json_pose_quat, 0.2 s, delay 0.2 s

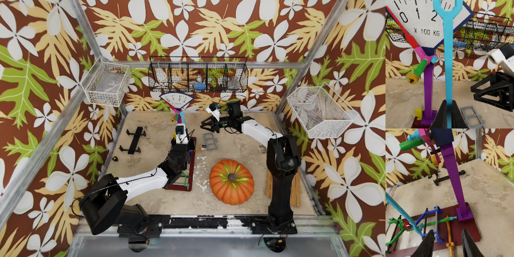R 448 8 206, 11 93 -34, 94 -20 -27, 34. L 356 100 271, 100 -9 -2, -9 -99 13, 6. Camera -118 66 881, 63 0 -78, 0 -100 0
{"right": {"position": [0.448, 0.008, 0.206], "rotation": [0.441, -0.683, -0.451, -0.369], "gripper": 0.034}, "left": {"position": [0.356, 0.100, 0.271], "rotation": [0.076, 0.714, 0.014, 0.696], "gripper": 0.006}}

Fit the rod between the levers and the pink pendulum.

{"right": {"rotation": [0.441, -0.682, -0.451, -0.369], "gripper": 0.035}, "left": {"position": [0.380, 0.112, 0.242], "rotation": [0.083, 0.708, 0.010, 0.701], "gripper": 0.000}}
